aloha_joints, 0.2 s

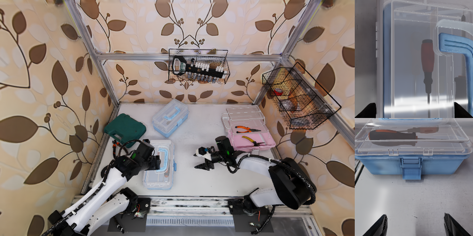R joints 29 83 32 4 -50 -39, 209 -42 90, 1 88 -48, 100 -1 -1, 62. L joints -33 48 41 -54 -5 -34, 184 201 128, 45 -19 -87, -2 -98 20, 79. Camera -130 60 882, 64 1 -77, 1 -100 0
[-0.583, 0.835, 0.708, -0.948, -0.084, -0.590, 0.85, 0.506, 1.448, 0.554, 0.061, -0.873, -0.684, 0.66]

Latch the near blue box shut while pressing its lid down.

[-0.578, 0.841, 0.714, -0.951, -0.073, -0.590, 0.99, 0.624, 1.530, 0.541, 0.250, -0.784, -0.554, 0.67]
